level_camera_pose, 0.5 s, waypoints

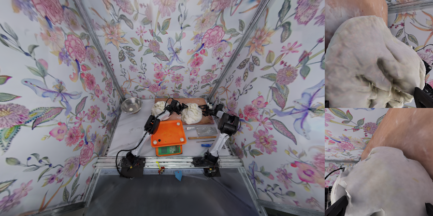R 421 801 630, -71 34 61, 41 91 -3, 93. L 247 797 629, 90 35 28, 36 -93 -1, 93. Camera 893, 0 78 63, 100 0 0
R605700408429534561541591497093 L562699407590535528536407499093

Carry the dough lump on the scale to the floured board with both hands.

R599704403422529556533594496093 L567703402592533523534406496093
